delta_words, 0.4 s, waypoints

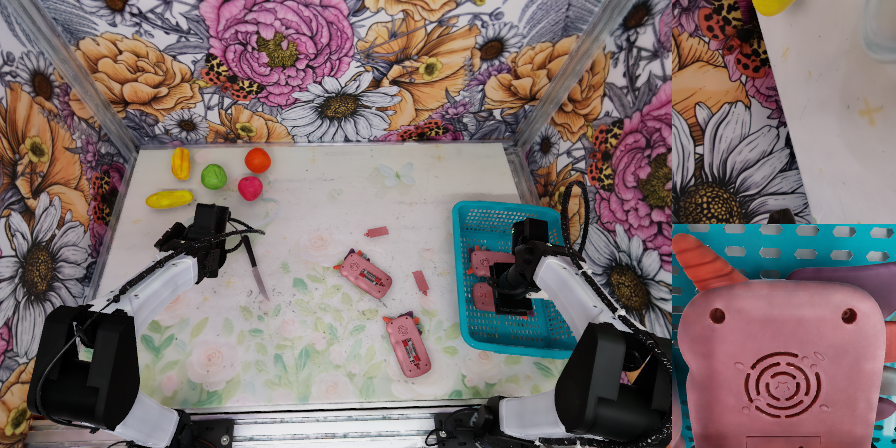R 384 799 247, 10 99 4, -6 5 -100, 67. L -374 733 349, -77 50 40, 43 86 -26, 0. Camera 843, 1 88 48, 100 -1 0

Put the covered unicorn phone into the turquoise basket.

R right 2 down 23 near 9 tipnear 3 cw 2 tipright 1 close 40 L right 0 tipaway 0
